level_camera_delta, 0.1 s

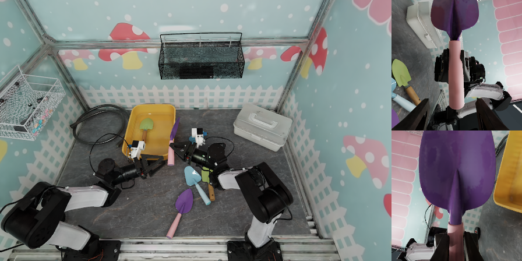R -89 670 452, -92 -10 37, -2 97 23, 18. L -135 685 391, 94 -7 34, 1 -97 -23, 57. Camera 887, 0 78 62, 100 0 0

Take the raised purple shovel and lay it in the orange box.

R500498500501500500482 L500497499501501500501
